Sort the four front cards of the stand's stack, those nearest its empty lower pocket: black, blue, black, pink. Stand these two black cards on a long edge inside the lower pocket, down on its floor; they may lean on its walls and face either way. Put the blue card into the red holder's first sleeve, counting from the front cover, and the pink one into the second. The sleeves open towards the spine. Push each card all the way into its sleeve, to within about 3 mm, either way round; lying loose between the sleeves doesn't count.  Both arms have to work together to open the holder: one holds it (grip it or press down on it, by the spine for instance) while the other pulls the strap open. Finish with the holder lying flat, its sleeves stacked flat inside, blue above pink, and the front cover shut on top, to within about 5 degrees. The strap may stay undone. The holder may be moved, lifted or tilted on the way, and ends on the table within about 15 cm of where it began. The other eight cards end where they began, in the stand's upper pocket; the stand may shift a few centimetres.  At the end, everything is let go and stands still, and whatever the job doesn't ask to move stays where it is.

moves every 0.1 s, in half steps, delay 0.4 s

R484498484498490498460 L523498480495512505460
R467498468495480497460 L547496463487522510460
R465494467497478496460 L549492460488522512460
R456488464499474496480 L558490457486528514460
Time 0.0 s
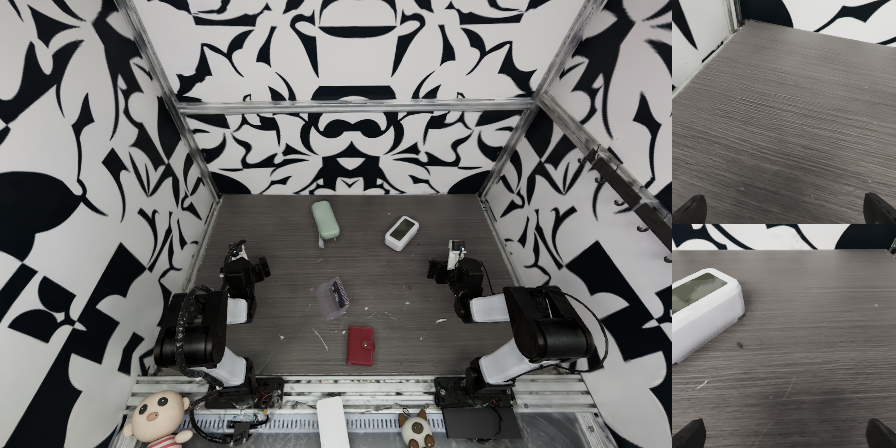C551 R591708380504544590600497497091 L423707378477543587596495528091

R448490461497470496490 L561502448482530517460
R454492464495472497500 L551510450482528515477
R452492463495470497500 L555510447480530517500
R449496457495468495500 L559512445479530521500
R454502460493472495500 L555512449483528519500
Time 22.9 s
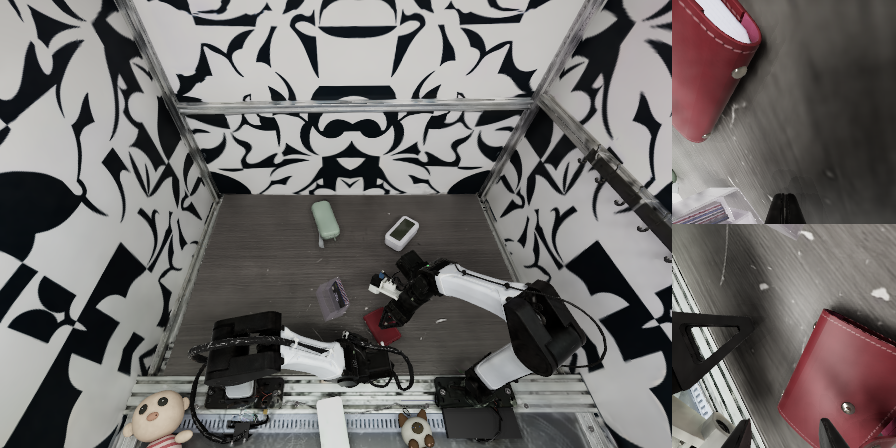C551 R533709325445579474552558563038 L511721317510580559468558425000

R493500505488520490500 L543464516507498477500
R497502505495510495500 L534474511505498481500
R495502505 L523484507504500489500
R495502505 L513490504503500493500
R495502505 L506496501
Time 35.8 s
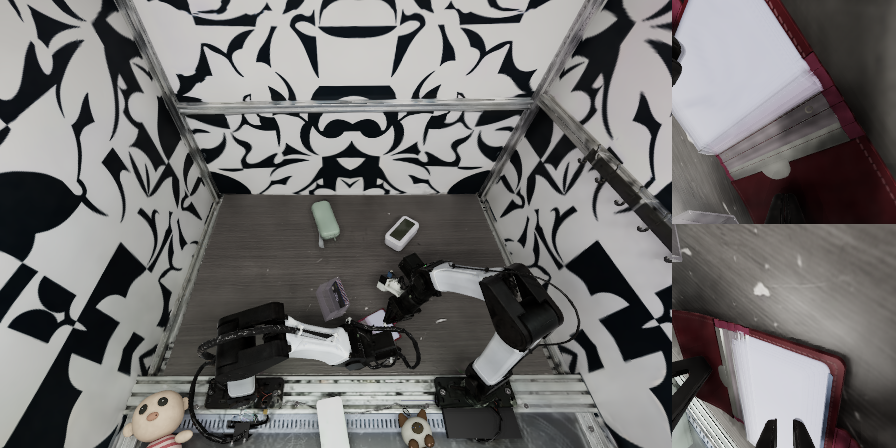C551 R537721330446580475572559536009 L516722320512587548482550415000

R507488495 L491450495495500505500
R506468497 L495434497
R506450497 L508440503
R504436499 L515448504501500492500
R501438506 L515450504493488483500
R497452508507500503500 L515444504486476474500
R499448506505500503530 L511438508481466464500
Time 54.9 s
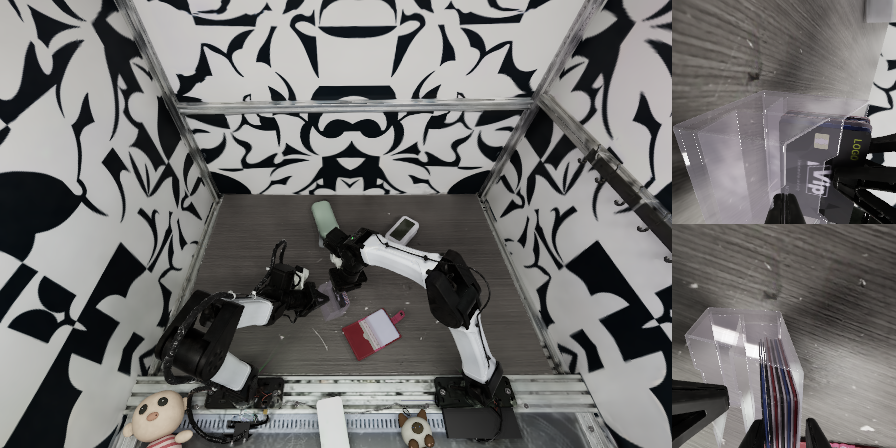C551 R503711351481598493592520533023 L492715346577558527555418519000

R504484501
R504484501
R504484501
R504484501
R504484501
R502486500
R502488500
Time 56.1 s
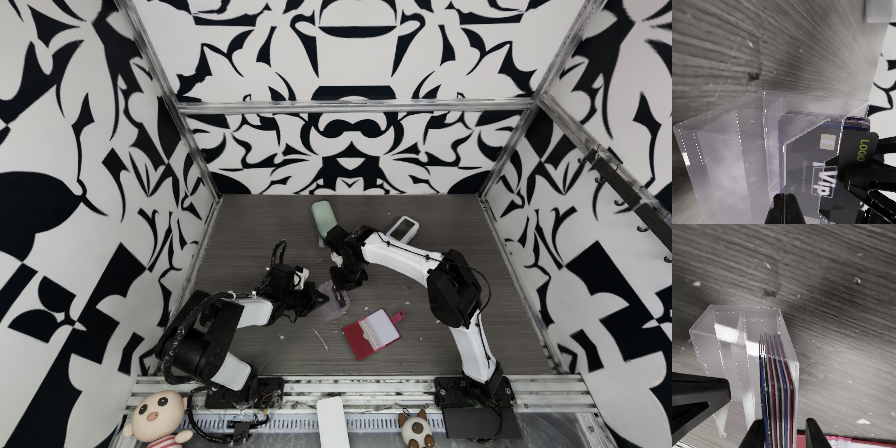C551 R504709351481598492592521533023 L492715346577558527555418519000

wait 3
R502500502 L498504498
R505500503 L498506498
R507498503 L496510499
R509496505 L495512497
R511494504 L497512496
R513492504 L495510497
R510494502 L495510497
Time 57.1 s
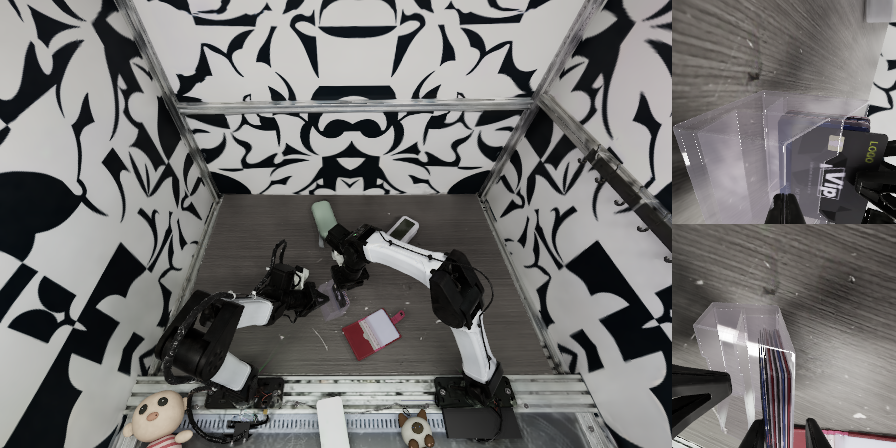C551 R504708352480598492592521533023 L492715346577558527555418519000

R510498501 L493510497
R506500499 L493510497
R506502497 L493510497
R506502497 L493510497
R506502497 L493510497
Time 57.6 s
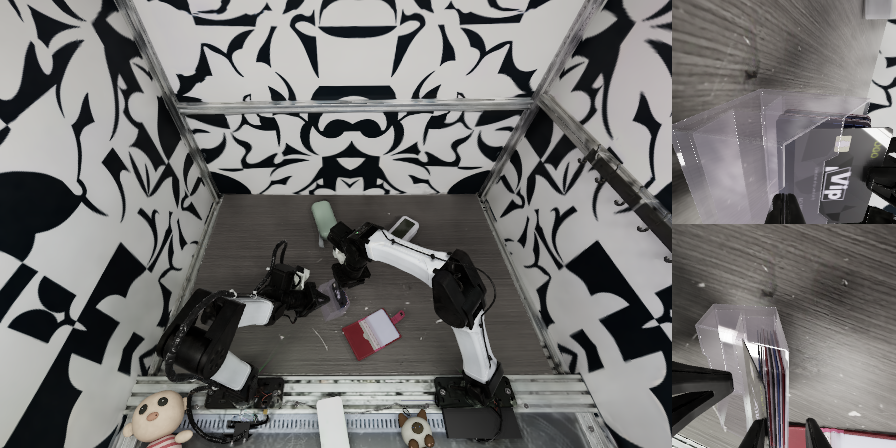C551 R505707353480598493592521533023 L492716346578557526554418518000

R506502497 L493510497
R506502497 L493510497
R506504497 L493510497
R504504497 L493510497
R502504498 L493510497
R502506498 L493510497
R502506498 L493510497
R502504498 L493510497
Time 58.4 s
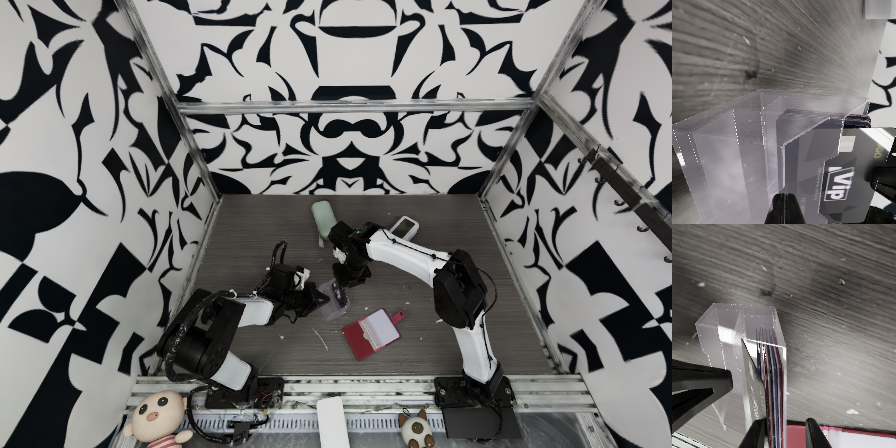C551 R506706353480598493592521533023 L492716346578557526554418518000

R502504498 L493510497
R502504498 L493510497
R502504498 L493510497
R502504498 L493510497
R502504498 L493510497
R502504498 L493510497
R502504498 L493510497
R502504498 L493510497
R502504500 L493510497
L493510497
L493510497
R498502498500500500493 L493510497
R495502497500500500493 L493510497
R493500497500500498489 L493510497
R491498495501500496492 L493510497
R489496496501500496488 L493510497
R489496496501502494493 L493510497
R493498497501502494500 L493510497
R492500501 L493510497
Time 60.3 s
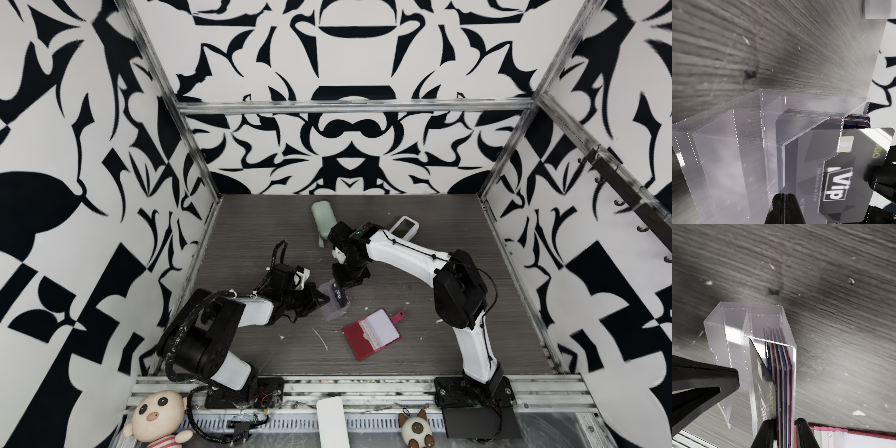C551 R504706352477597492591524534010 L493716346578557526554418518000

R490502503 L493510497
R491502505 L493510497
R491502505 L493510497
R491502505 L493510497
R493504505 L493510497
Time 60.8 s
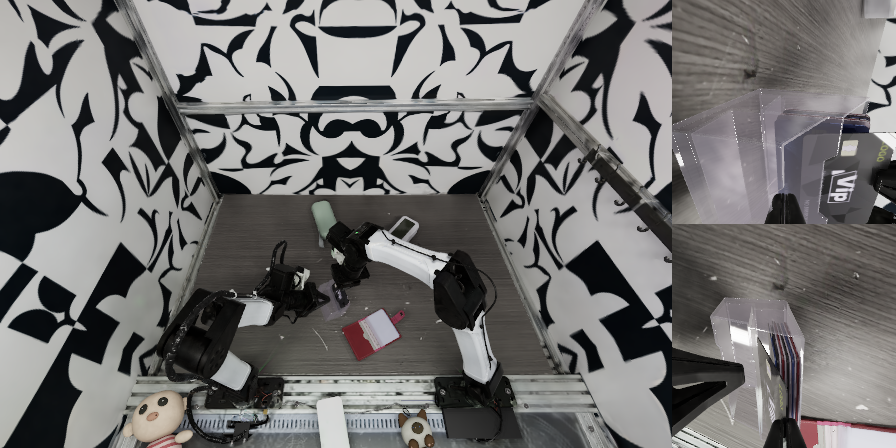C551 R504705351478597492591523533002 L493716346578557526554418518000

R493504505 L493510497
R492502503 L494510499
R493502505 L493510497
R494502503 L493510497
R496500503 L493510497
L493510497
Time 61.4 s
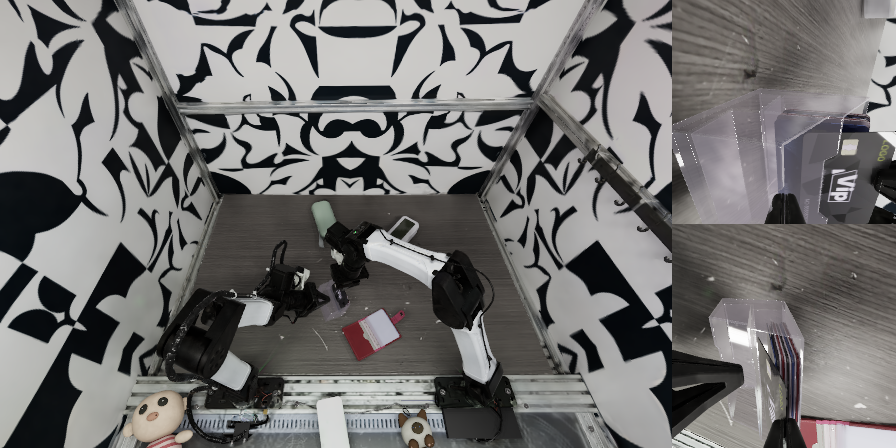C551 R504705351480598493592521533002 L493716346578557526554418518000

L493510497
R502480502 L501488504
R505460503 L507466509
R504434501 L508436511
R502418498 L506412513
R485444492495500507500 L511414519510500497500
R467476485491498509500 L518424528517502491500
R473502480489498506500 L521440529519504491500
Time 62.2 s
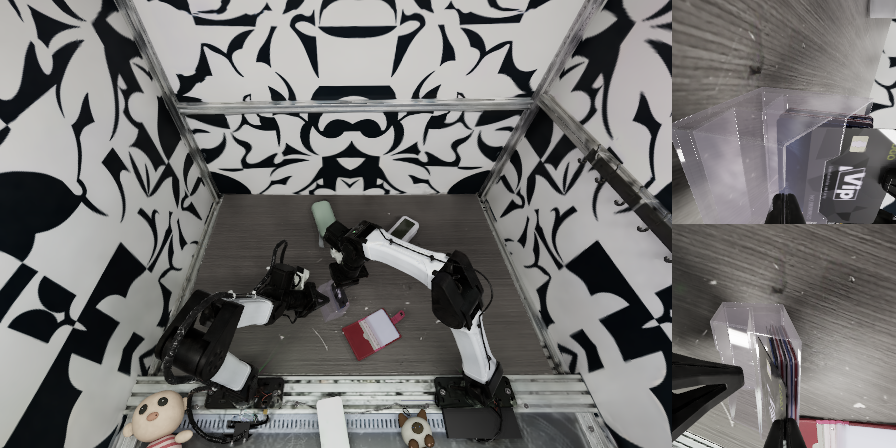C551 R503703352481598494592520533002 L492715345577560524556420521000

R481508483490498503500 L521444531521504489500
R485496482493498505500 L509442531525504488500
R486486486495498507500 L496442531528504486500
R488484488495498507500 L488446526526504486500
R488484488495498509500 L491454522522504487500
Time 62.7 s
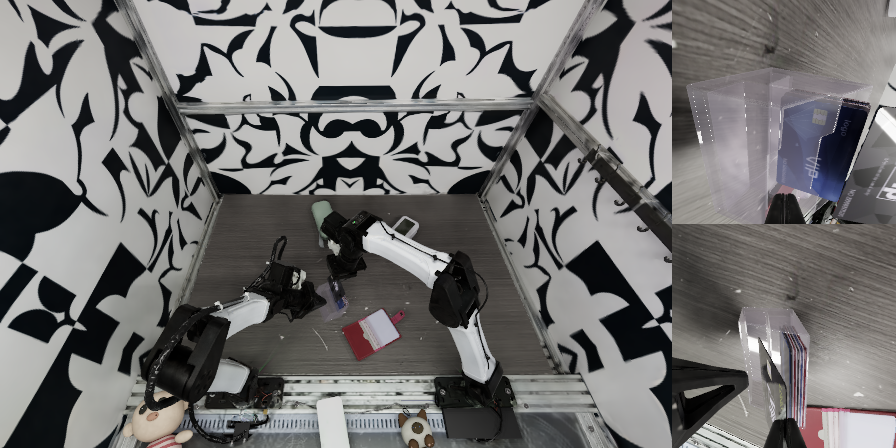C551 R501697353480598495592521533002 L490713342573566520560425529000

R490488489495498507500 L494464511519506489500
R493492491 L495470507517506489500
R495492495 L493470507517504489500
R498494498 L493470509516504487500
R500496500 L495468509518504487500
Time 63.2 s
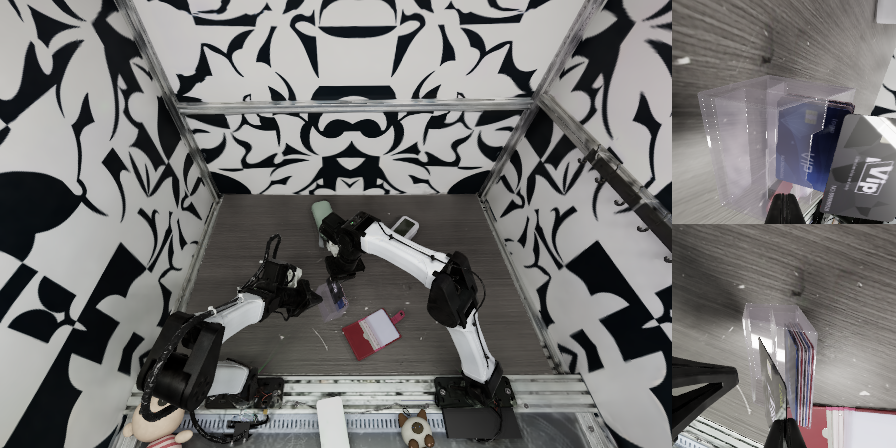C551 R500697352479598493592522533002 L487710343573564523559424526000

L496468511519504489500
L496468511519506489500
L502466514519506489500
L504468516517504489500
L511466517517504489500
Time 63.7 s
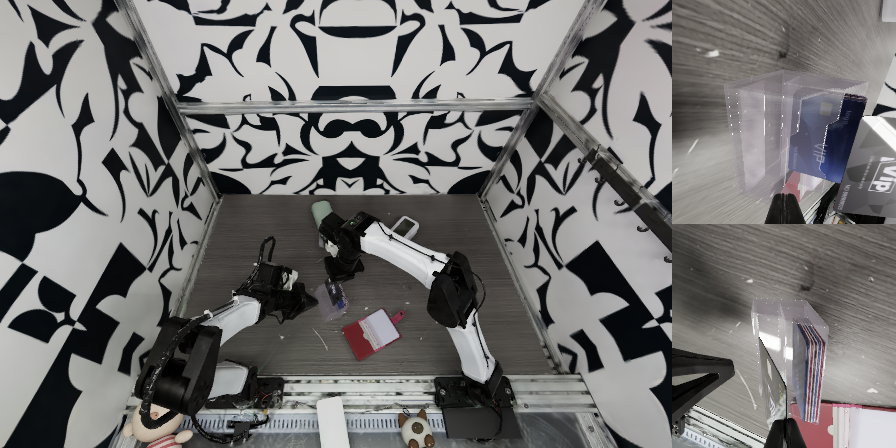C551 R499696351477597491591524533001 L483711342573564523559424527000

L511466517519504489500
L511466519519504489500
L509466519519504489500
L509468521517502489500
L507476519515502492500
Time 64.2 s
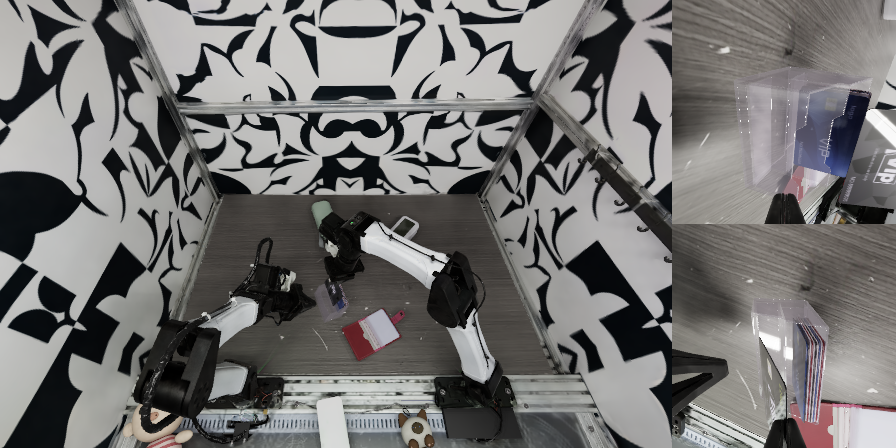C551 R499696351477597491591524533001 L482711341573564522559424526000

L504484516509500495500
L501490510506500497500
L501496506
hold
hold
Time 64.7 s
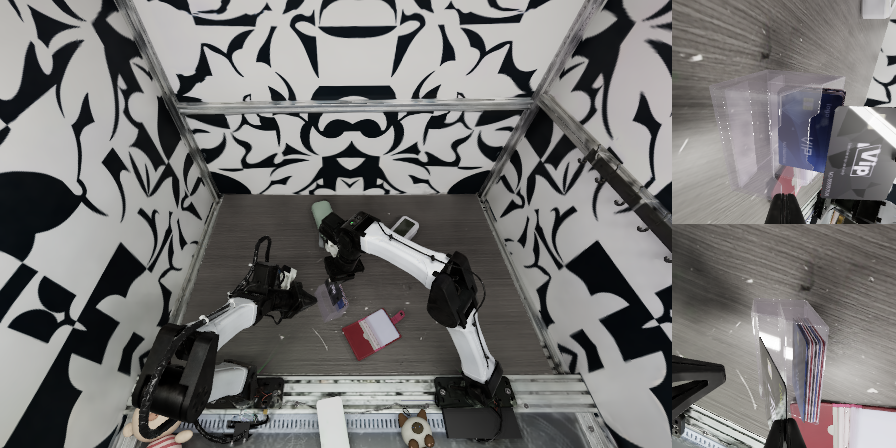C551 R499696351477597491591524533001 L483708342576560524556420521000

hold
R498496502
R498496502
R498496502
R498496502
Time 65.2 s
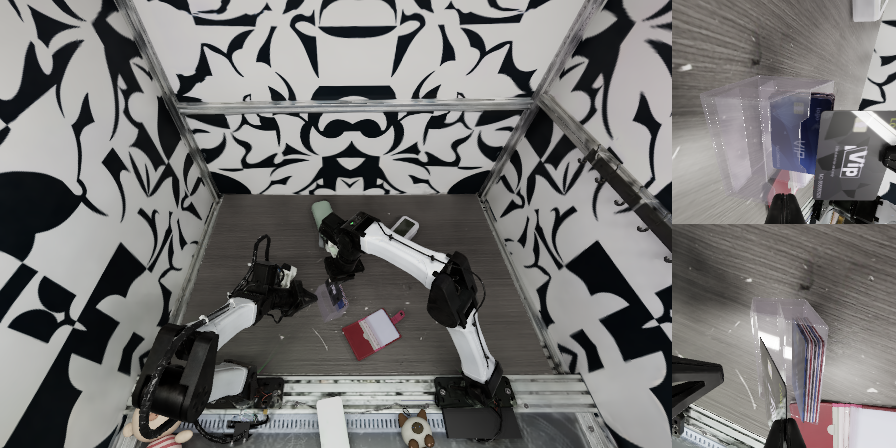C551 R499696351478597491591524533001 L483707343577558526555419519000

hold
R498496502
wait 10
R495518497504500483500
R491536493507500469500
R486558490509500462500
R493590483502500457500
R510592484496502462500
R513578494498504470500
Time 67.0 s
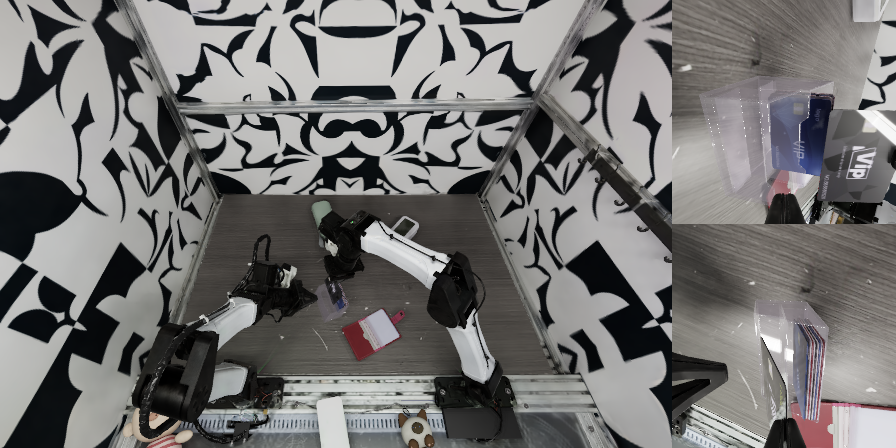C551 R498694352478597494591523533001 L483707343577558526555419519000

R510562497499504478500
R504556497499504480500
R501558496499502482500
R503558492497500482500
R506562489496500484500
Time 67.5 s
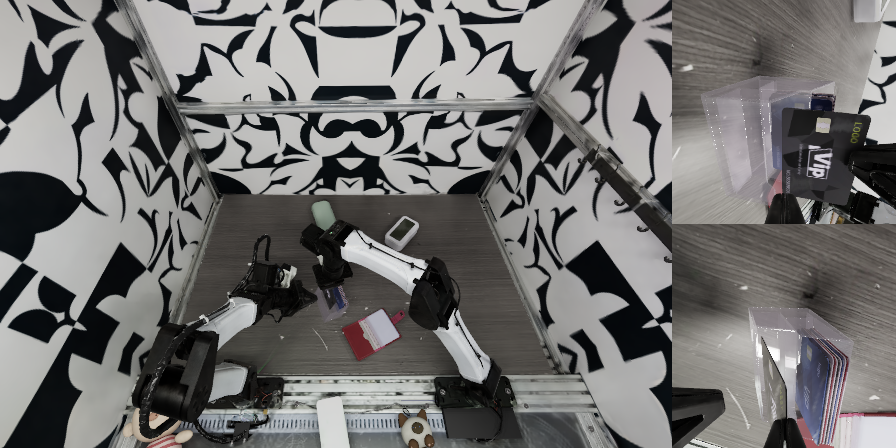C551 R494701350492600499593508535001 L483707343577559526555419519000

R505566491494500485500
R504572489492500485500
R506572489492500485500
R506572489492500485500
R509572491491500483500
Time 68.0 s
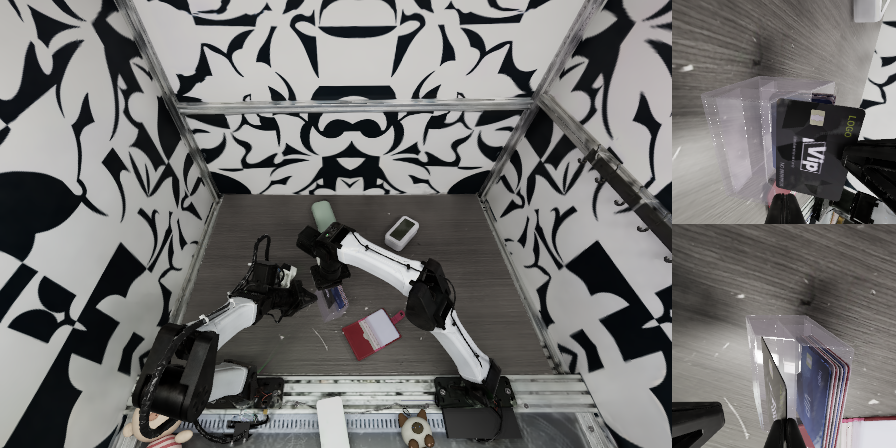C551 R493702351495600502594504535001 L483707343577559526555419519000

R511572490491500483500
R511570490491500483500
R508570489491500483514
R508570489489500483510
R509566491492500485506
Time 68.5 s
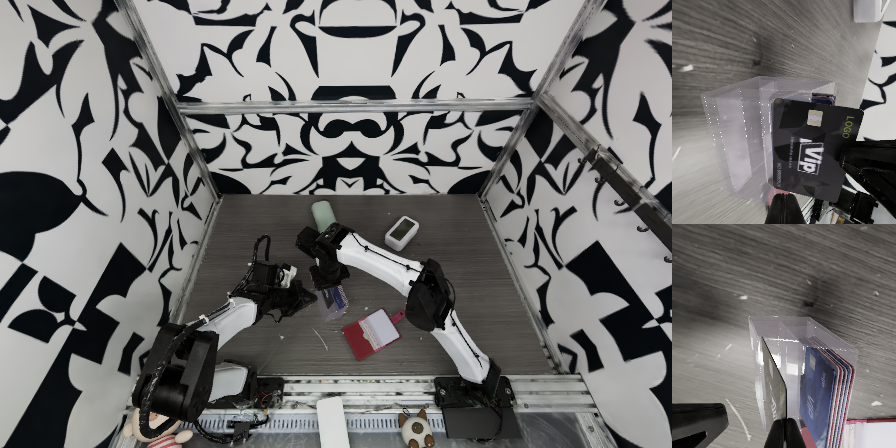C551 R493702351494600502594505535001 L483707343577559526555419519000

R507540493495500491500
R505520495497500494500
R503516495
R503516495
R503516495
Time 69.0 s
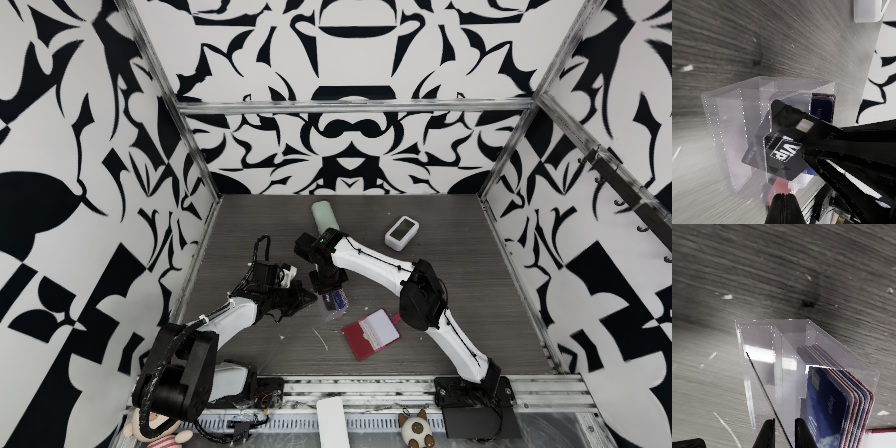C551 R493709350499600499594501534011 L483707343577559526555419519000

R503516495
R504514497
R504514497
R504512497
R504512497
R502512498
R502512498
R504486497
R504460497
R514436502498500500506
R525418504499500504506
R529422504
R537430507497500519512 L502500500
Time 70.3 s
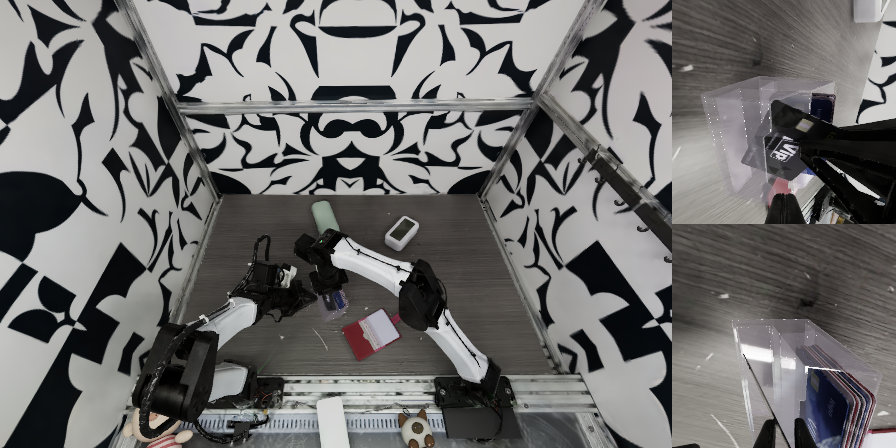C551 R493709350501600499594500534011 L483707343577559526555419519000

R540432512497500533512 L504500499
R539432516498500541506 L506500501500498500500
R507426523506498542500 L504500501
R489432524508496541511 L507498503
R488444518506494538511 L505498503
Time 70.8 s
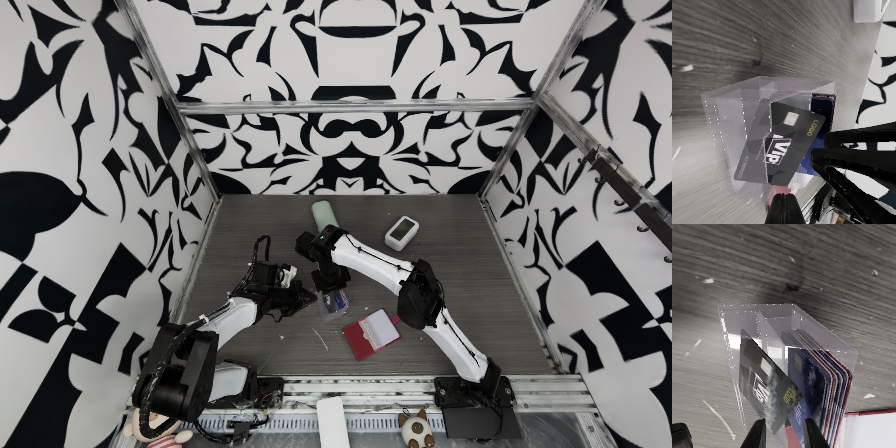C551 R498708348504600494594498534024 L483707343577559526555419519000

R498448510503494534506 L505498503
R502442514505496534500 L507498503
R503438518507496533500 L507498503504498499500
R501436518507496535500 L507498503
R496438515507496533500
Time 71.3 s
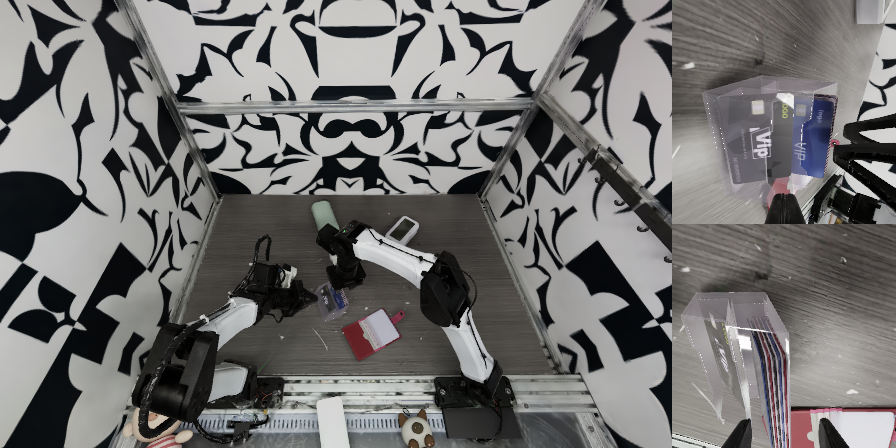C551 R505706350492599489594511532038 L483707343576559526555419521000

R494440513508496527500
R488440512509496523500
R485440510511496521500
R489440510511496519500 L500502498
R491440507509498517500 L499504496
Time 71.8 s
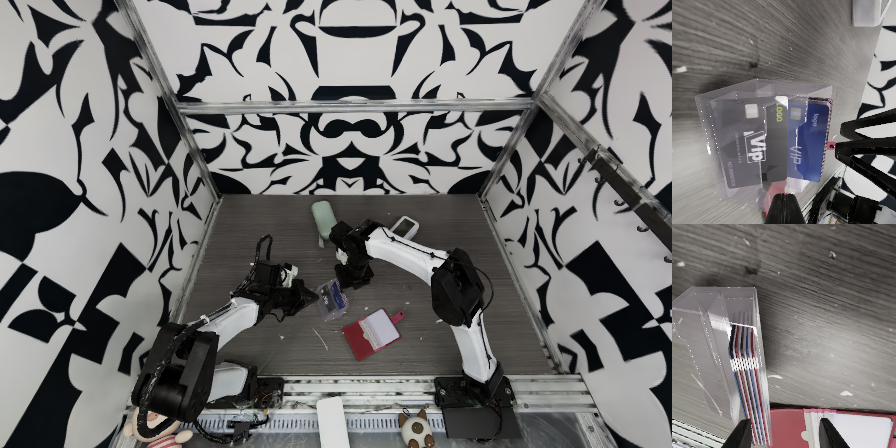C551 R508706350483598487593520531038 L484707344576559527555419521000

R493446507508498515500 L499504494
R495462507506500511500 L499504494
R497480507503500506500 L499504496
R497494505
R497500505
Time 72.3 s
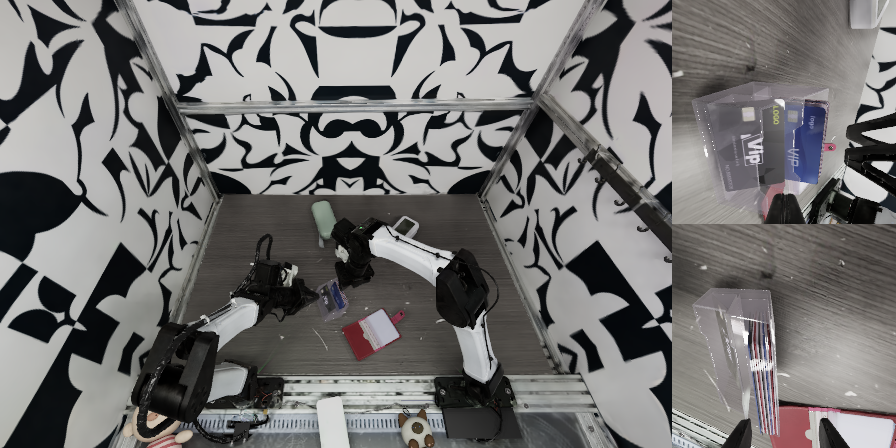C551 R507702351478597488591525533038 L485706344576558528555419520000

R498500502
hold
hold
hold
hold
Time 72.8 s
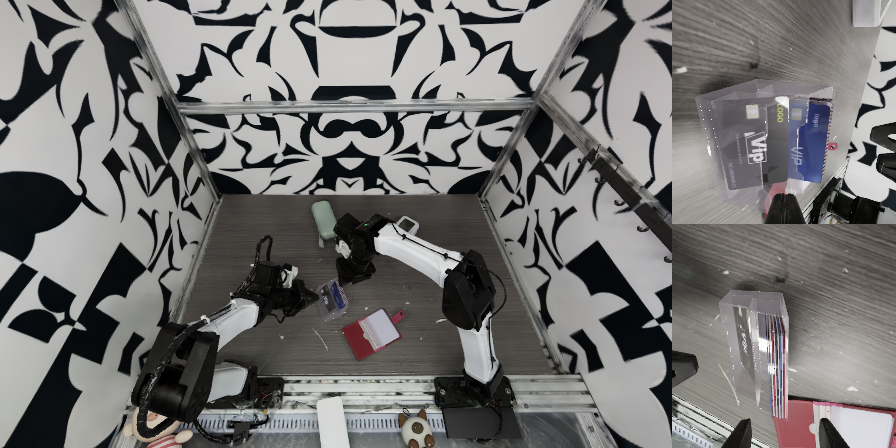C551 R507698352474596490590528533038 L484707344576559527555419520000

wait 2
R500504500
hold
R500504500
R502506500
R502506500
R502506498
R502506498
R502506498
R498518498 L517510504
R493526497 L529518508
R492530497498500500500 L530522510
R489534496 L524524515
R489534496 L518520515
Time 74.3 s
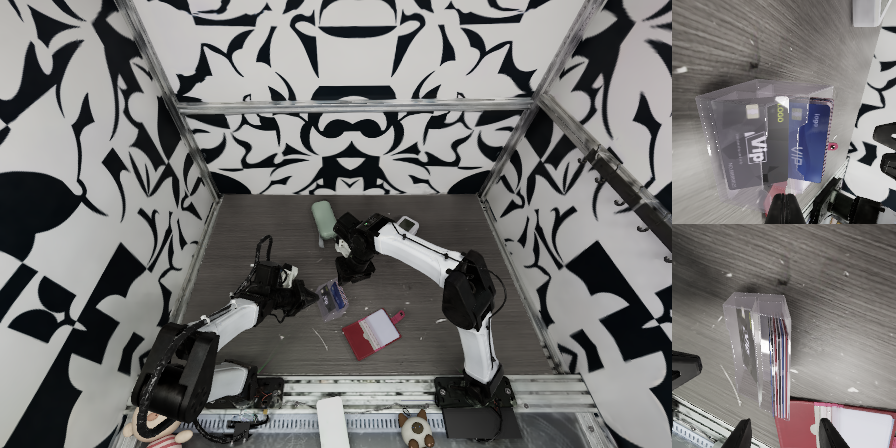C551 R506698352474596491590528534038 L485707344576558528555419520000

R489532494499500504500 L518520513500498500500
R489528496 L514518512
R489520494 L506518511
R489510496 L501518508
R491508495 L499522506
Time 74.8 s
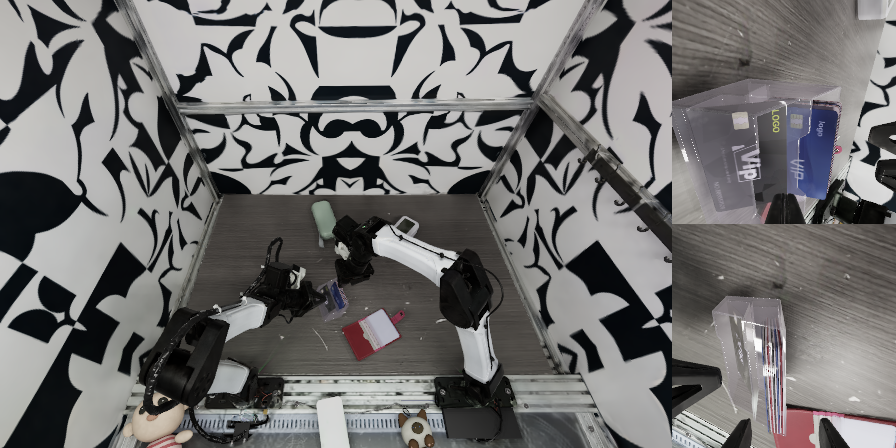C551 R506702352474596490590528533038 L490711344577559526555419519000

R493510493 L498524502
R495510493 L499518504
R495510493 L499510504
R495508493 L499506504
R495504495 L499508504
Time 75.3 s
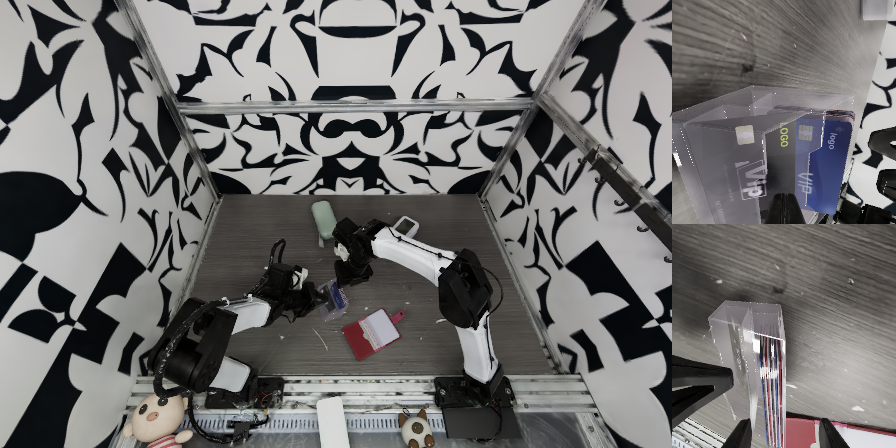C551 R505704353473596491590529533038 L491714345577558526555419519000

R495502497 L498510502
L496510503
L496508501
L498504500
hold
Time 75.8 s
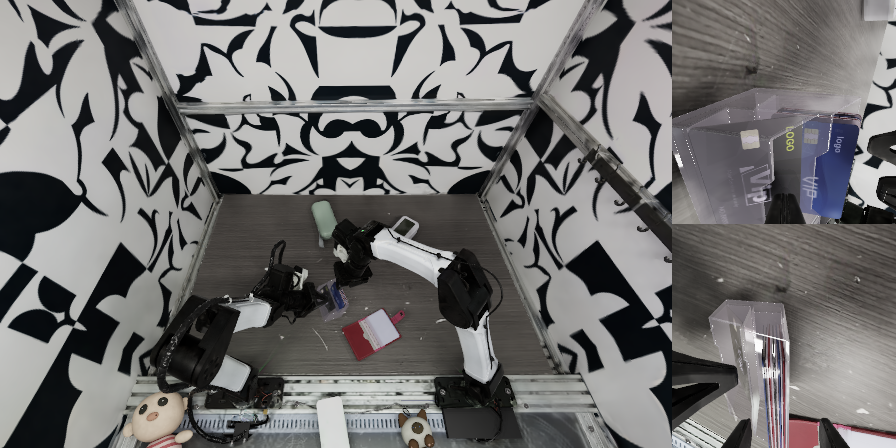C551 R505705352472596490590530533038 L491714346577558527555418519000

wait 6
R498514498
R495522497
R493528495
R494520499
R492514503
R491512505
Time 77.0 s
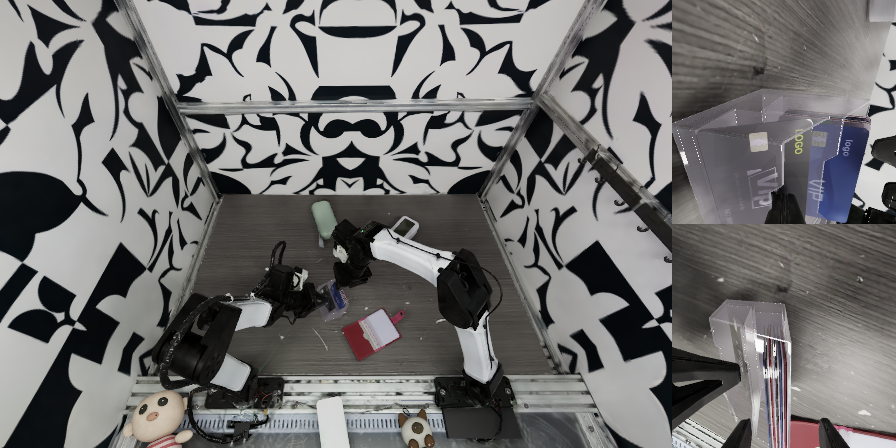C551 R504706352472596490590530533038 L491715345577559526555419520000

R492514503
R492518501
R492518499
R492512501
R494506503
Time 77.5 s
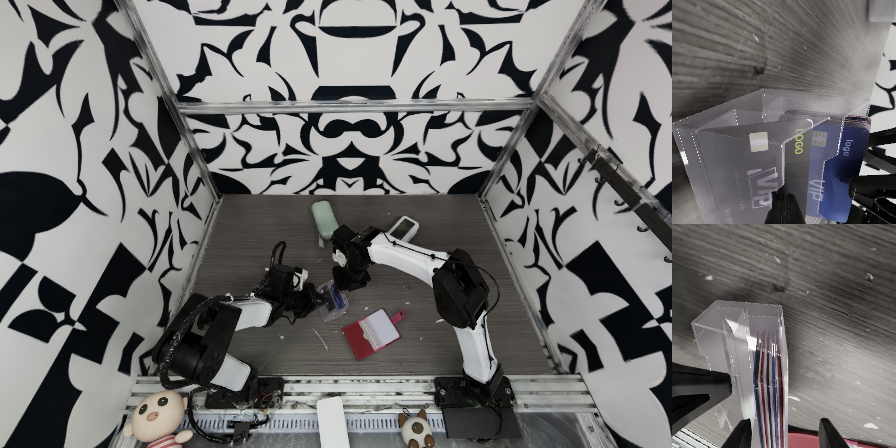C551 R504710351473596489590529533038 L491715345576559526555419520000

R497502505
R497500505
hold
hold
R501500504502502500483
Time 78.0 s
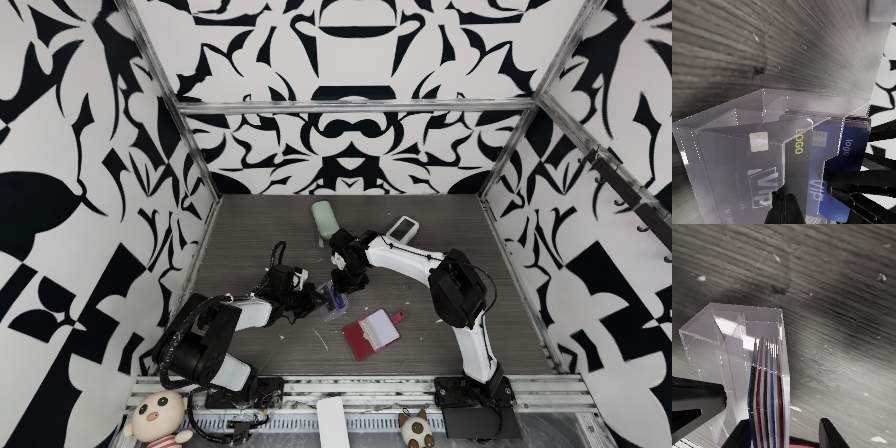C551 R503713350473596489590529533038 L491715345576559526555419520000

R501500506502502500483
R503500506502500498491
R505500505
R505500505
R505500505
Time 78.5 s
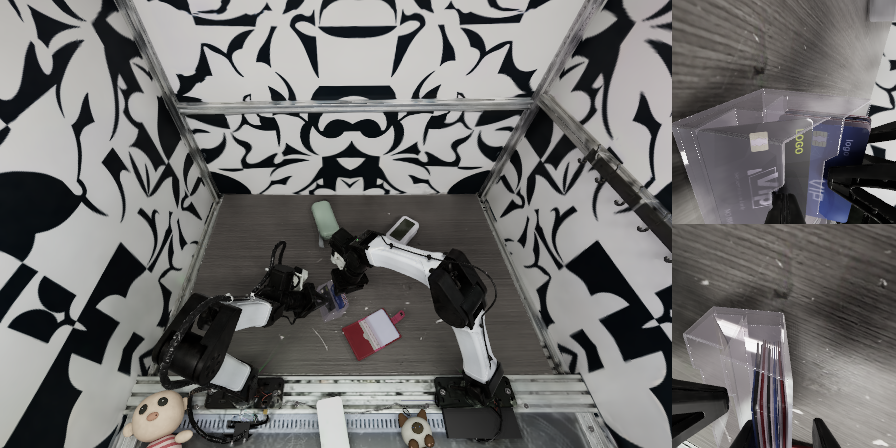C551 R502713351472595489590530533026 L491715345577559526555419520000

R505500505
R505500505
R505500505
R505500503
R505498503
R504498501
R505498503
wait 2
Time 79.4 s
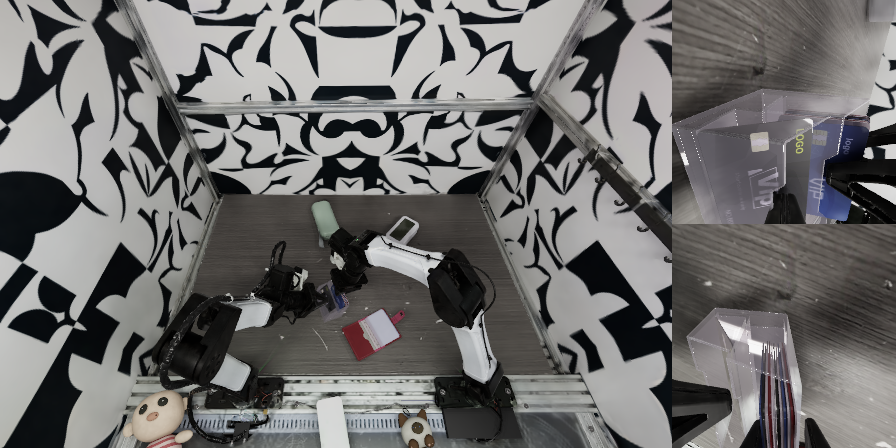C551 R502713351472595489590530533022 L491715346577559527555419520000

R502494502
R506490501
R508484503
R510480502
R513476504
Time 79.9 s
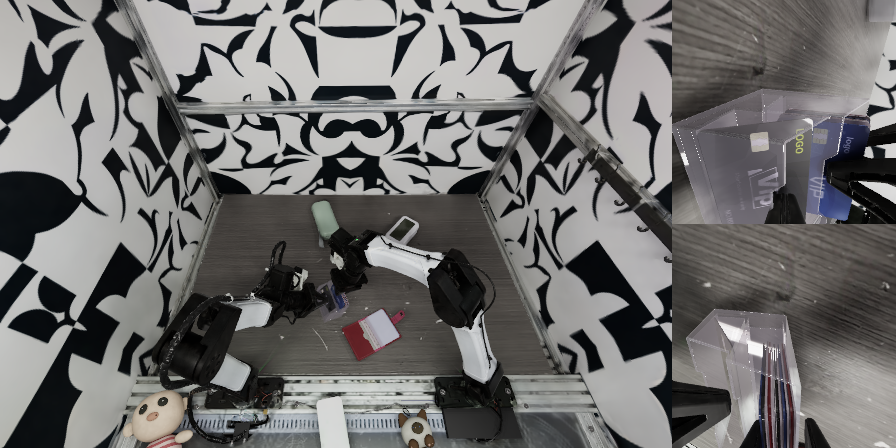C551 R502713351472596490590530533022 L491715346577559527555419520000

R515472504
R513474504
R513476504
R511478504
R511478504
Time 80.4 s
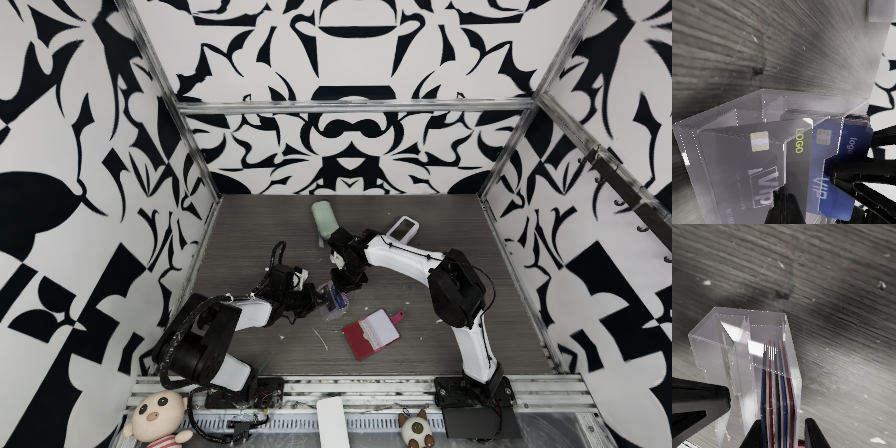C551 R502712351473596490590529534022 L491715346577559527555419520000

R511478504
R511478504
R509478505
R507480503
R505484503
R502492502 L498504498
hold
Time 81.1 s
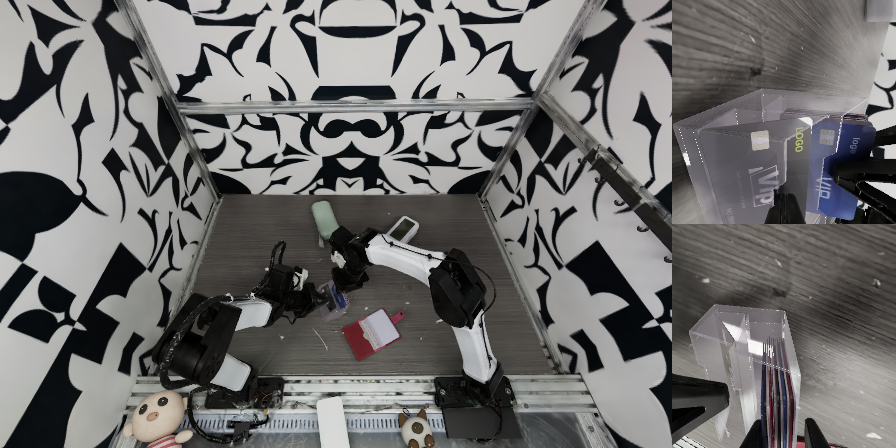C551 R503711351473596489590529534022 L491715346577558527555419519000

hold
hold
hold
hold
hold
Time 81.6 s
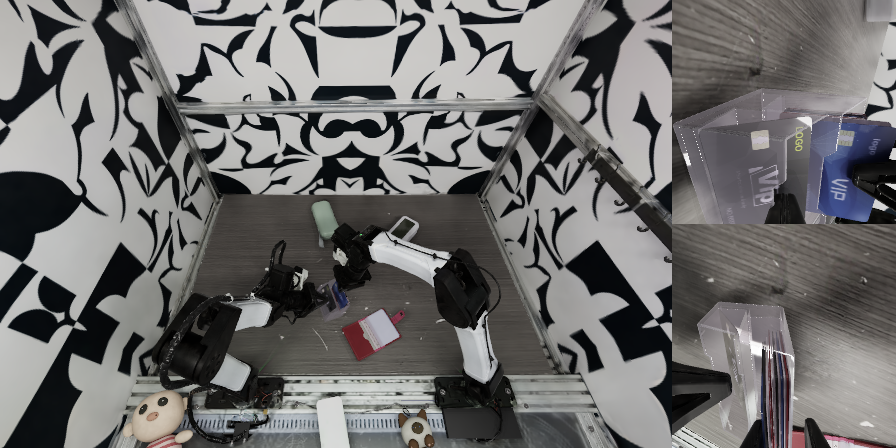C551 R504709351473596490590529533022 L492715346577558527555419519000

R502502502 L498506498
R505500503 L496508499
R507498503 L495512497
R509496505 L495514497
R511494504 L495514497
R513494504 L495512497
R510496502 L493512495
R510498501 L493512495
R508502499 L493512495
R504502497 L493512495
R504502497 L495510495
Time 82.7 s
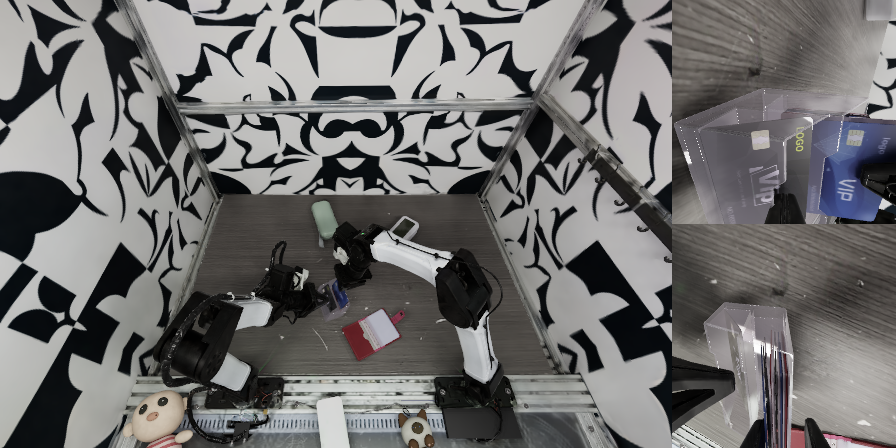C551 R505707352471595490589530534022 L492715346577558526554418519000

R504502497 L495510495
R504502497 L495510495
R504502497 L495510495
R504502497 L495510495
R504502497 L495510495
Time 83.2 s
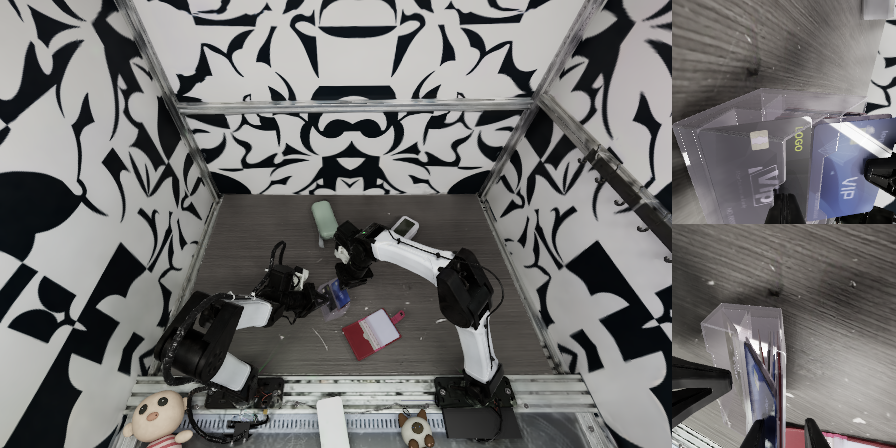C551 R506707353472595491589530534022 L492715346578557526554418518000

R502502498 L495510495
R502502498 L495510495
R502502498 L495510495
R502502498 L495510495
R502502498 L495510495
R502502498 L495510495
R502502498 L495510495
L495510495
L495510495
L495510495
L495510495
L495510495
L495510495
L495510495
L495510495
R500500498 L495510495
R500498498 L495510495
R500496498 L495510495
R500494498 L495510495
R498494498 L495510495
R498494498 L495510495
R498494500 L495510495
R498496500 L495510495
R498494500 L495510495
R498496500 L495510495
R496496503 L495510495
R496496503 L495510495
R494496503 L495510495
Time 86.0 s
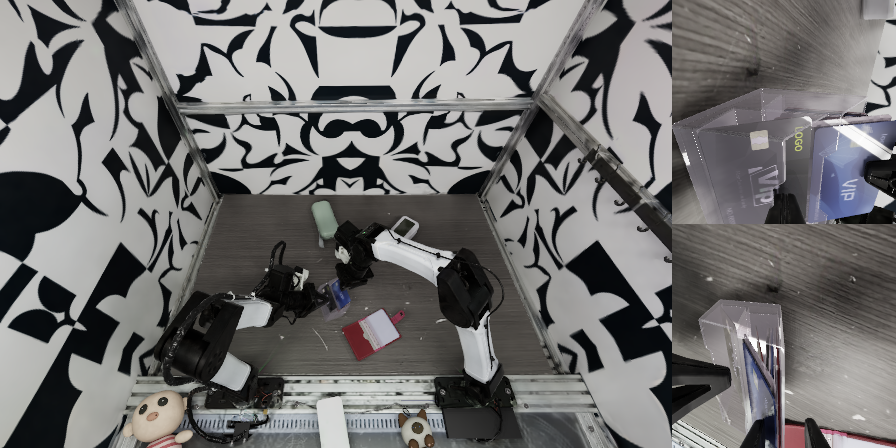C551 R506707352472595489589530533022 L492715346578557527554418518000

R494498503 L495510495
R495498505 L495510495
R495498505 L495510495
R495498505 L495510495
R495498505 L495510495
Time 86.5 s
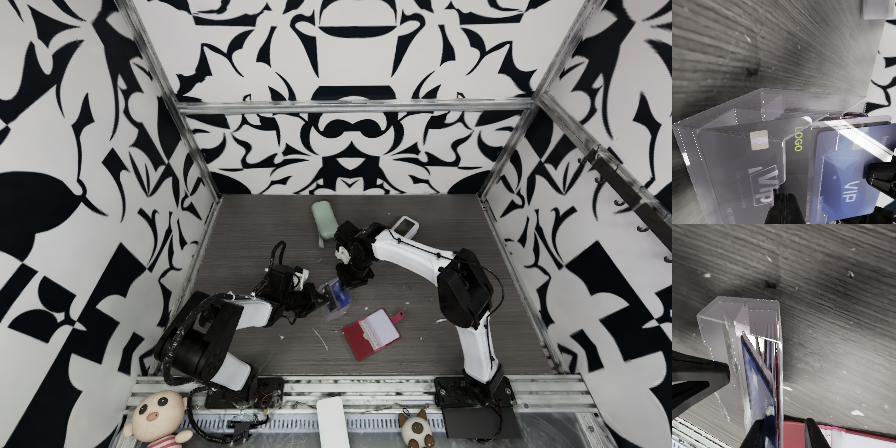C551 R506707352473596489590529533022 L492715346578557527554418518000

R495498505 L495510495
R495498505 L495510495
R495498505 L495510495
R494498503 L495510495
R496500501 L495510495
L495510495
L495510495
R500500502499500506500 L495510495
R503500504496500513500 L495510495
R502500502494500515500 L495510495
R506500501493500519500 L495510495
R506498499493498519500 L495510495
R506500499493498519500 L495510495
R506500497491498520500 L495510495
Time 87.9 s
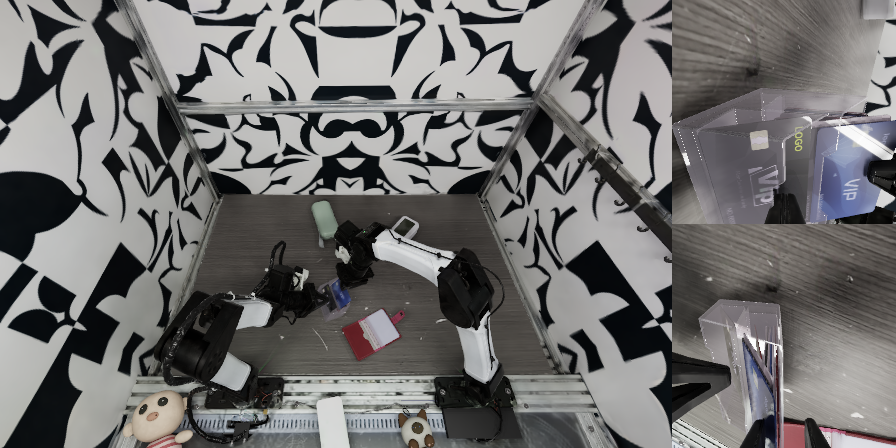C551 R506707352471595489589530533022 L492715346578557527554418518000

R504500497491496520500 L495510495
R503500495492496515500 L495510495
R503500495496496511500 L495510495
R503502495497496507500 L495510495
R503502495 L495510495
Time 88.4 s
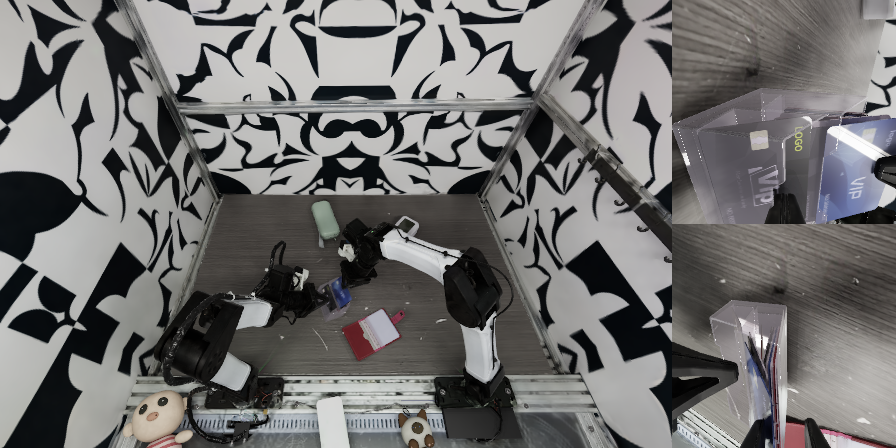C551 R507706353462591487586541530022 L492715346578557527554418518000

R503502495 L495510495
R503502495 L495510495
R503502495 L495510495
R503502495 L495510495
R503502495 L495510495
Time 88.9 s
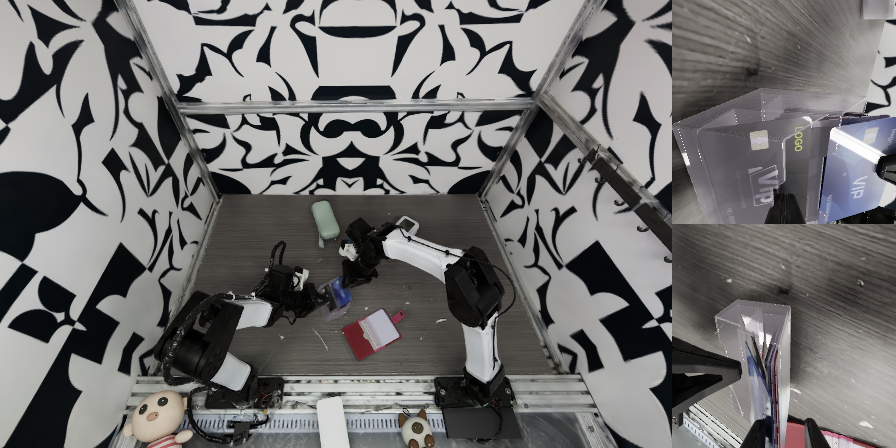C551 R507706353458590485584544531022 L492715346578557527554418518000

R503502495 L495510495
R504502497 L495510495
R502502498 L495510495
L495510495
R502502498497502507500 L495510495
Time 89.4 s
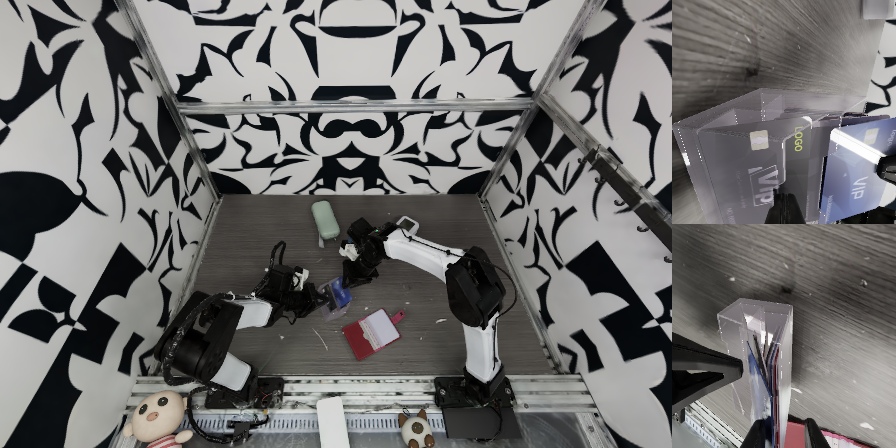C551 R507706353457589484583546531022 L492715346578557527554418518000

R502502500494502513500 L495510495
R502502500491500520500 L495510495
R500502502491500524500 L495510495
R498502502492498525500 L495510495
R496502503492498525500 L495510495
R496502503493498523500 L495510495
R496502503493500523500 L495510495
R496502503496500517500 L495510495
